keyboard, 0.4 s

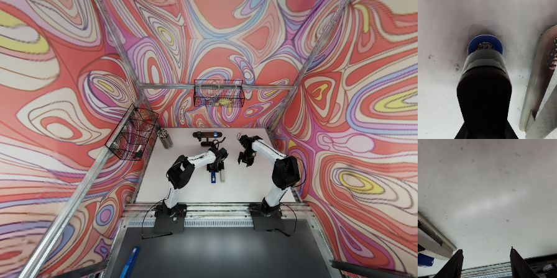R 256 795 391, -7 99 -15, 93 1 -38, 52. L 37 854 362, 0 100 -1, 100 0 0, 24. Camera 896, 0 78 62, 100 0 0

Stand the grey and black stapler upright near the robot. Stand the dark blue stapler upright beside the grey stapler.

R> x1 L> r2 s1 z28
